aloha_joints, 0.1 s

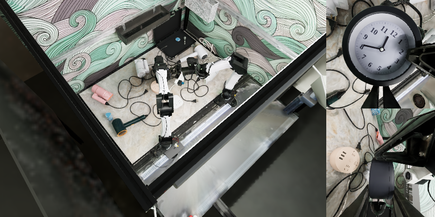R joints 34 87 41 28 -14 -93, 349 -25 186, 65 71 -28, 20 21 96, 43. L joints -34 108 102 -69 13 -7, 323 41 181, 9 -33 -94, -49 -83 25, 6. Camera -303 601 1401, 34 -30 -89, -64 -77 1
[-0.588, 1.885, 1.788, -1.205, 0.226, -0.116, 0.07, 0.589, 1.512, 0.722, 0.483, -0.244, -1.632, 0.47]

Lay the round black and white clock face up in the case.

[-0.587, 1.886, 1.786, -1.205, 0.227, -0.109, 0.48, 0.589, 1.513, 0.722, 0.483, -0.243, -1.632, 0.00]
